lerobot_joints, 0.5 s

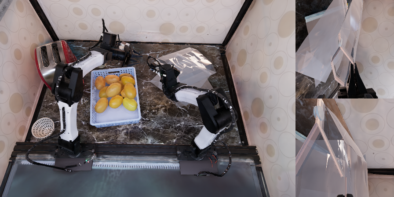R joints 29 95 47 18 36 -51, 425 -175 141, 89 -16 -42, 32 -42 85, 1. L joints -20 123 95 -14 53 -64, 465 2 175, 16 -90 -40, 23 -36 90, 41. Camera -180 -44 940, 46 -1 -89, 1 -100 2
{"right_j1.pos": 29.3, "right_j2.pos": 94.9, "right_j3.pos": 47.1, "right_j4.pos": 18.0, "right_j5.pos": 36.2, "right_j6.pos": -50.7, "right_grip.pos": 1, "left_j1.pos": -20.0, "left_j2.pos": 123.4, "left_j3.pos": 95.0, "left_j4.pos": -14.2, "left_j5.pos": 53.1, "left_j6.pos": -63.5, "left_grip.pos": 43}

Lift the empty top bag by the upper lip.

{"right_j1.pos": 25.5, "right_j2.pos": 85.1, "right_j3.pos": 41.4, "right_j4.pos": 20.9, "right_j5.pos": 21.9, "right_j6.pos": -61.7, "right_grip.pos": 0, "left_j1.pos": -20.5, "left_j2.pos": 134.5, "left_j3.pos": 110.3, "left_j4.pos": -22.8, "left_j5.pos": 64.1, "left_j6.pos": -69.3, "left_grip.pos": 42}
